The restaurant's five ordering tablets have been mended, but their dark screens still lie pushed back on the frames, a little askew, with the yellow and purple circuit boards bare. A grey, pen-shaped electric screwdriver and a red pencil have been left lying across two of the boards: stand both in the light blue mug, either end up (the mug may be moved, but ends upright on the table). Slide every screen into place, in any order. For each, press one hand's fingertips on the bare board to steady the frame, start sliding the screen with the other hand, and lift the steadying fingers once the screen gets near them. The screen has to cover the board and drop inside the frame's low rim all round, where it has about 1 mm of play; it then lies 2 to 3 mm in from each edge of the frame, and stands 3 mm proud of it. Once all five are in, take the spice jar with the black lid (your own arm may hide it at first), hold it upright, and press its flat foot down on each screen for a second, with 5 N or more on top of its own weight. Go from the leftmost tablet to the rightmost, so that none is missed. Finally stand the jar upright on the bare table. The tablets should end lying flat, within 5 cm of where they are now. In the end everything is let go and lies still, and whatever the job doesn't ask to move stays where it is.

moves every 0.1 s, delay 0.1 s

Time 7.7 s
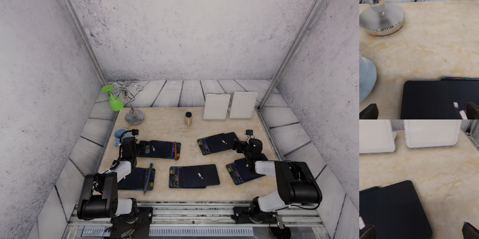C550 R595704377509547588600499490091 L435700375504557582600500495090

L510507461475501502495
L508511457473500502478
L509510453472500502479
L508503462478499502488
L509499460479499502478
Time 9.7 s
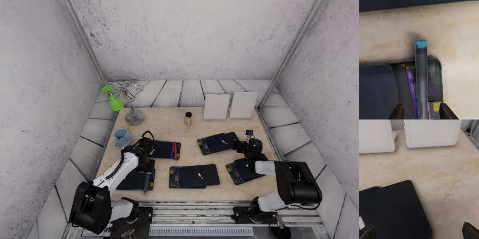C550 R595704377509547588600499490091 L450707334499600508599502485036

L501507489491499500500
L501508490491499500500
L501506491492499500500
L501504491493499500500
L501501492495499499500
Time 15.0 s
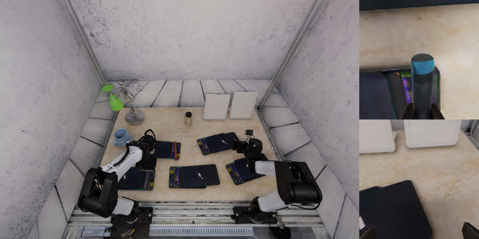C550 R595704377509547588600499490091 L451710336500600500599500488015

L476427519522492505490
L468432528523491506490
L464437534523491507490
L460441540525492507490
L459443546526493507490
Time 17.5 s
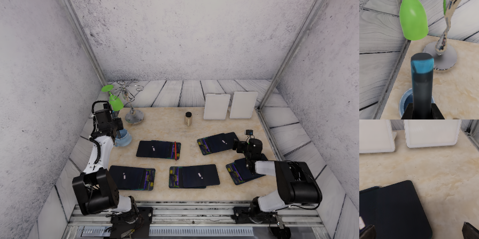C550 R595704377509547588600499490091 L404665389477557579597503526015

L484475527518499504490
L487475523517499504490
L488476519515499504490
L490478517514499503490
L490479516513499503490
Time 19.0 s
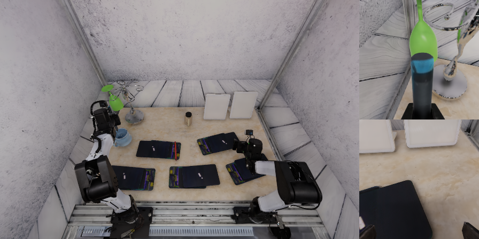C550 R595704377509547588600499490091 L395665401473541587595501530015

L498487505505500502490
L499490503504500501490
L499493502
L499495502
L500497501
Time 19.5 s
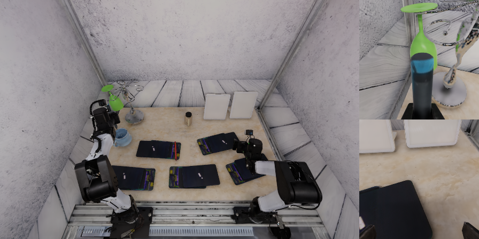C550 R595704377509547588600499490091 L395662402472536589595500530015

L500498500
L500498500
L500497500
L500498500
hold
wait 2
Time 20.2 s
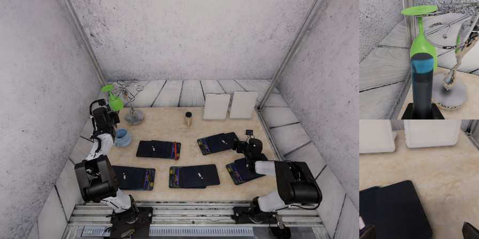C550 R595704377509547588600499490091 L395661403472535589595500530015

hold
L500511499
L501521498
L501536497
L501550496
L500545497
L500539498
L500531498
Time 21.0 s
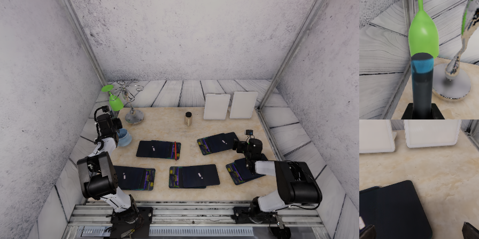C550 R595704377509547588600499490091 L395674401472538588595500530015

L501524498
L501526497
L500523497
L500522497
L500521496
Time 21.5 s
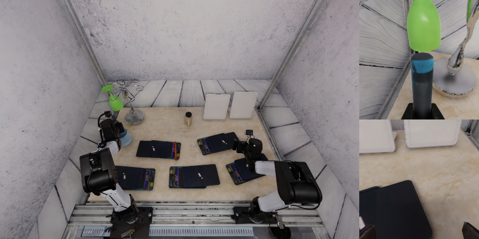C550 R595704377509547588600499490091 L395683401472536589595500530015

L501516496
L501514496
L502514496
L502518496
L502521495
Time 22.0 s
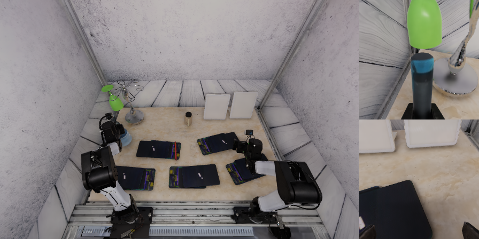C550 R595704377509547588600499490091 L395685402472534590595500530015

L502521495
L502518495
L502514495
L501511495
L502511495
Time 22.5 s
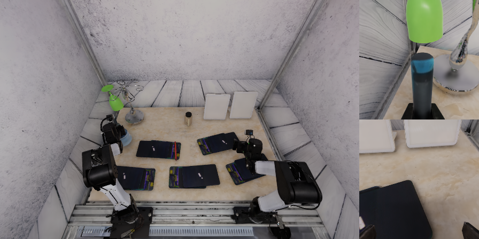C550 R595704377509547588600499490091 L395689401472534590595500530015

L502512495
L501511496
L501506497
L500502499499500500520
L500499499500500501520
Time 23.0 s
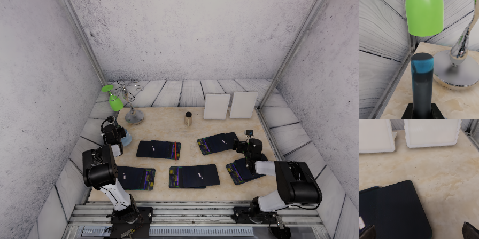C550 R595704377509547588600499490091 L395692400472536589595500530016

L500499500500500501517
hold
hold
hold
L500502499
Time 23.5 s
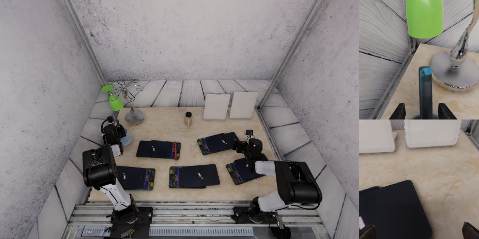C550 R595704377509547588600499490091 L395691400472534590595500530034

L500502499
L500502499
hold
hold
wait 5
L502497493
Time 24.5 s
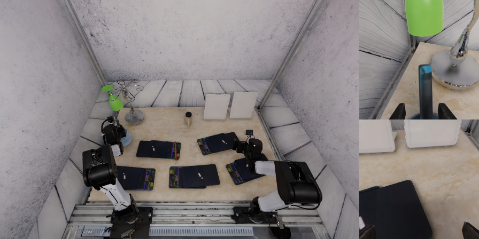C550 R595704377509547588600499490091 L395692400472535589596501530034

L504496487
L509490474
L511481466
L509478473503500501500
L508479473503500501500
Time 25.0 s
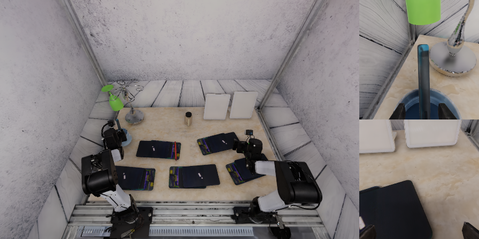C550 R595704377509547588600499490091 L398693393473538588596501530034

L509484470
L511490464
L515490475498500499500
L518494489496501499500
L529502497490502497500
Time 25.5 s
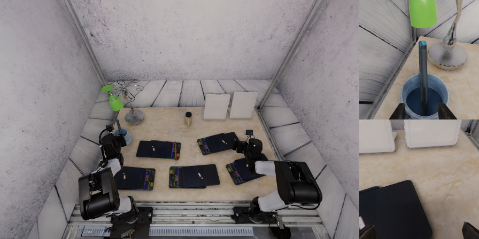C550 R595704377509547588600499490091 L402686380472536589595501530034

L539507499485503496500
L530501500488501497500
L528496500489499497500
L530499498487498496500
L532500497486498496500
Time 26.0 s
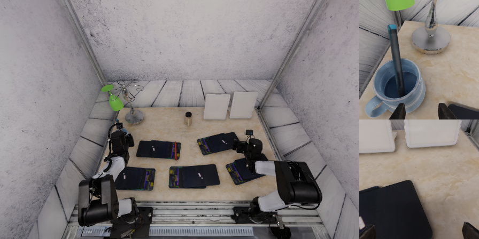C550 R595704377509547588600499490091 L415689380478551583597503523034

L538499497485499496500
L536501495484498496500
L534503495484498496500
L535508495482498496500
L536513493480497496500
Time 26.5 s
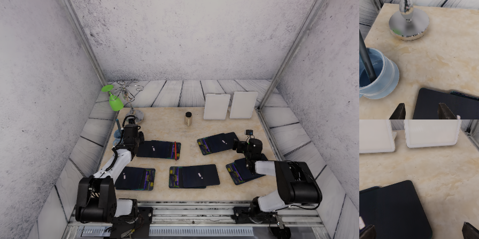C550 R595704377509547588600499490091 L432687380484565574598504518034

L535513493481497496500
L536512493481497496495
L536512492481497497495
L534510493482498497500
L536511492481498497500
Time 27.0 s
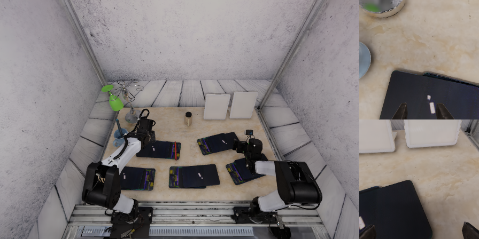C550 R595704377509547588600499490091 L448691379489581558599504514029

L537512491481498497500
L537512491481499497500
L540514489480500496500
L540515488479500496500
L538514489481499496500
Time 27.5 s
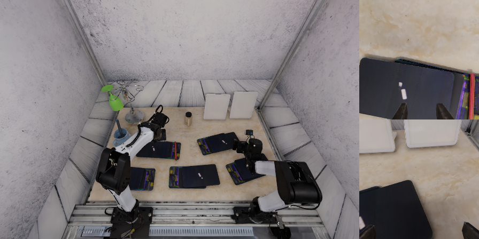C550 R595704377509547588600499490091 L464694379492591540599504511029

L539517488480500496500
L540519487479500496500
L537519488480500497500
L533521486480500497500
L526520485482499498500
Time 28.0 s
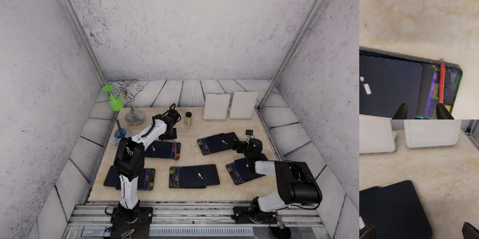C550 R595704377509547588600499490091 L479700380497598522600501507029

L520517486484499498500
L516515487486499499500
L514512488488499499500
L511511489490499500500
L508511489491499500500
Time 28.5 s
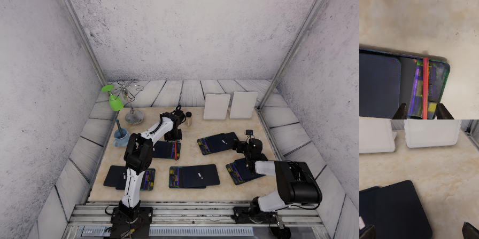C550 R595704377509547588600499490091 L486705379500600509600500506029

L506512490491499500500
L505512491492499500500
L505512492492500500500
L505510492493500500500
L504507493494500501500
